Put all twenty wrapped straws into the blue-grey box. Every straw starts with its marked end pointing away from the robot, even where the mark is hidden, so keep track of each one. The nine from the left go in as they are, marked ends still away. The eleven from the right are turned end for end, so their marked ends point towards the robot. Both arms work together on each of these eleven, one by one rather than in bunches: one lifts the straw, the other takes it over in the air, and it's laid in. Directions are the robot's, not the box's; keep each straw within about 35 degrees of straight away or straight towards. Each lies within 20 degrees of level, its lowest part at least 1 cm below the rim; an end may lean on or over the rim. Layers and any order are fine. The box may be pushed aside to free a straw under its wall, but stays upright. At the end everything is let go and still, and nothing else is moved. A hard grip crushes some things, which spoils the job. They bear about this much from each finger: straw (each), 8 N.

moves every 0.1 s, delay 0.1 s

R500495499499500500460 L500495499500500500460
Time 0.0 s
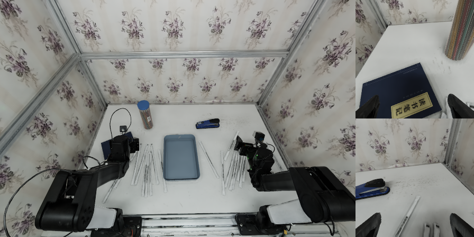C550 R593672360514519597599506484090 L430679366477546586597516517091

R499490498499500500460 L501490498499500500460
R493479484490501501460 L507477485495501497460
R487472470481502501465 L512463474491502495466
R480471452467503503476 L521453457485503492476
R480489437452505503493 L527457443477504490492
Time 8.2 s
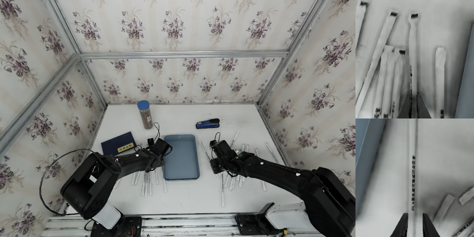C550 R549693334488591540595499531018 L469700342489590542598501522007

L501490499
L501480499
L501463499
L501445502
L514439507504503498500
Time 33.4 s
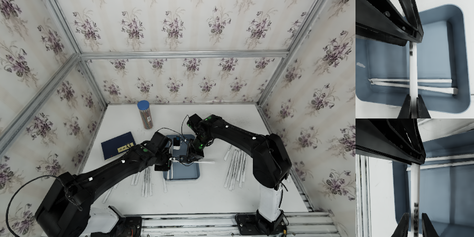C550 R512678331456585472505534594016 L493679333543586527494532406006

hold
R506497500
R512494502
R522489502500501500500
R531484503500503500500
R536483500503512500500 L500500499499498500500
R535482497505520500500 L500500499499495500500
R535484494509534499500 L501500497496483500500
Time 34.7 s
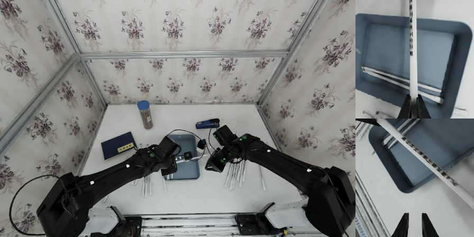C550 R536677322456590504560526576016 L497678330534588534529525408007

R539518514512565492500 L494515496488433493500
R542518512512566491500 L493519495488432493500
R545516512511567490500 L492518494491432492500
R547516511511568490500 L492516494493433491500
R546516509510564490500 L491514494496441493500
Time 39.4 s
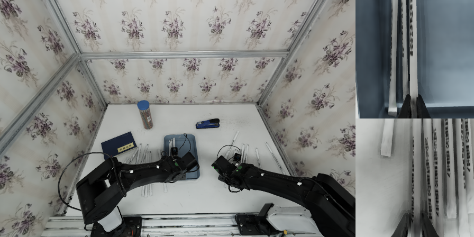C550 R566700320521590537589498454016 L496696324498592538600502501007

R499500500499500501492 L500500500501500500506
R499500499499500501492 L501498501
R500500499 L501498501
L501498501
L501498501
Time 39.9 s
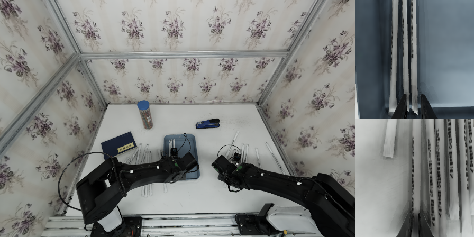C550 R565700320520590538589500454007 L496696324498593538600502501017

hold
R500488499 L500487501500502500500
R500476499 L500475501500505501500
R496455500500495501500 L498454503501517503500
R490437505502489502500 L498435505502528504500
R481438507503476504500 L495436506503542507500
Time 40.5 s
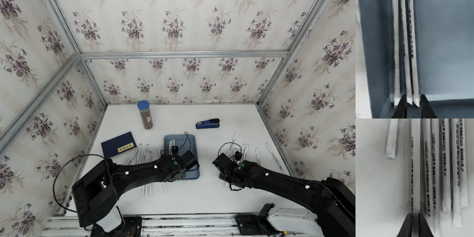C550 R565696319520591535589498454007 L495692324498592538600504496017

R476449505502465504500 L492447504503551511500
R470472503500454504500 L490472500503558514514
R462485505500446506500 L492488500504562514514
R453490510500440509500 L495495501507565511507
R446489513501437513500 L497498501509567508500
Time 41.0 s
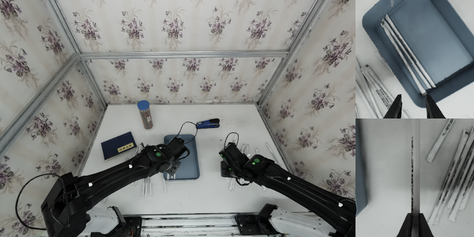C550 R557680321495593537600506498007 L490674328512591541578517440030

R442488515501435514500 L503495503511567504500
R440485516501434516500 L507492505513568501500
R439483514500433517500 L511491504512560498500
R441483511499433517500 L512492502511553496500
R446485506497435515500 L514491498508539495500
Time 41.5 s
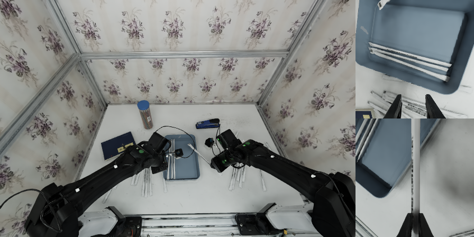C550 R540681327464592512574521564007 L484675331530590533520528406030

R452486501495438513500 L514492497506527494500
R462488496495447511500 L514492496504517494500
R470489491494456509500 L512493497502510494500
R482490485495470506500 L512495499501506494500
R488490483496480505500 L513498500501505494500
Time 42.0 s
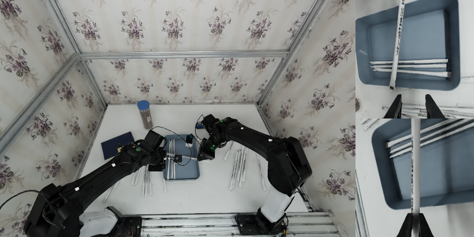C550 R526680334456588483523530593007 L486675331538588528496532405030

R492491484497488504500 L516504502501503495500
R492491489497493503500 L518511503500502496500
R491492493498495503500 L519514504499502497500
R490493494498496503500 L518515505499501497500
R492495495499497503500 L513508504499500497500
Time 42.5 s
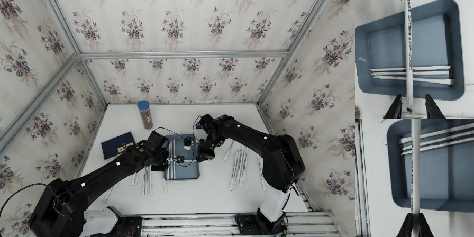C550 R524678331458586473507533594007 L490677332541587528493533406030

R495497497 L510503503500499497500
R498499499 L507501502499499497500
L506501501
L505502500
L505502500
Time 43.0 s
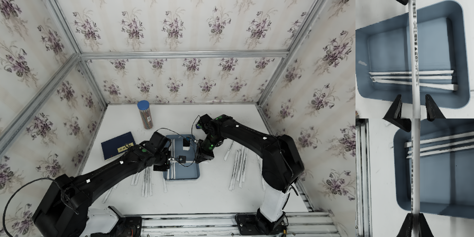C550 R523677330456585471504534594007 L492679333542586528493534406030

L505501500
L504500499
L503499499
L503499499
L502499499
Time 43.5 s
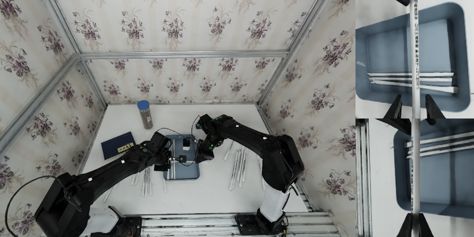C550 R523677330456585471504534594007 L492679333543586527495533406030

hold
hold
hold
hold
L499499500501500500478
L500500500501500500478
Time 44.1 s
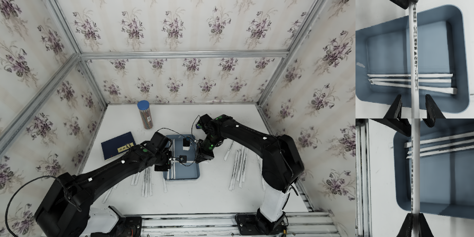C550 R523677330456585471504534594007 L493679333544586527494532406030

L499500500501500500489
L499500500
hold
hold
hold
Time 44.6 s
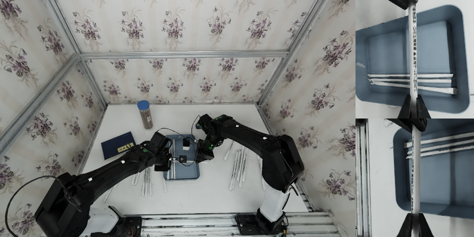C550 R523678330456585472504534594007 L493679333544586527494533406006

hold
R500500500500500500510
R500500500500500500510
R500500500500500500506
L500498500
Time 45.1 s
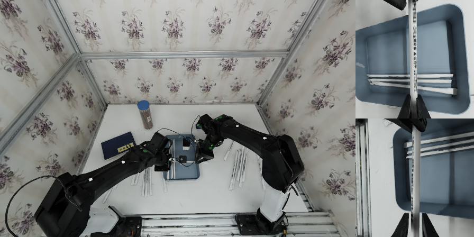C550 R523678330456585472504534594016 L493680333544586527494533406006

L500498500
hold
R506496501
R512493502
R522488504500502500500
R530483506500503500500
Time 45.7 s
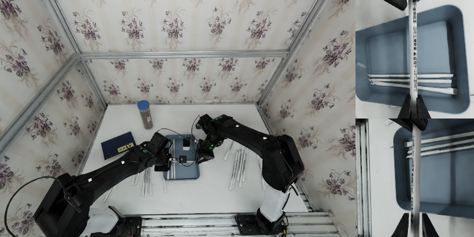C550 R523678330456585471504534594016 L493679333544586528494533406006

R534483510502512500500 L500499500499497500500
R533483510505519500500 L500499501498495500500
R534487512507532499500 L503499501496483500500
R535493517508543497500 L505499502494471499500
R538501526509552495500 L507498503492457497500
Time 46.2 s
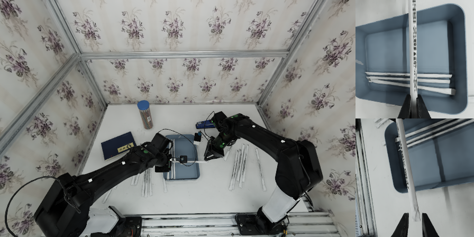C550 R534674333452585480519533592016 L493680332542586528498532405006

R539506533510558494500 L506498507490447496500
R541513538510561492500 L505501510489439494500
R542518540510564491500 L503508510488435493500
R544520543510565490500 L501512507489433492500
R547520543510566490500 L500512506491432491500
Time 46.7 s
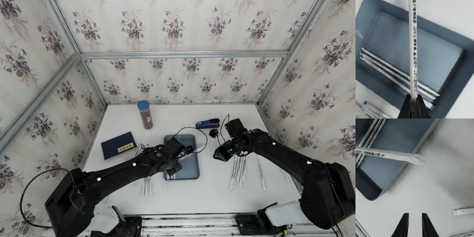C550 R549679338462591518579522557016 L498680331525589538555519419006

R549518543510567489500 L501511506493433490500
R551517541510567488500 L501510507495433489500
R551521537507565488500 L498510506497441491500
R551524531505563487500 L497510505499449493500
R544519526505554489500 L494508504500464496500
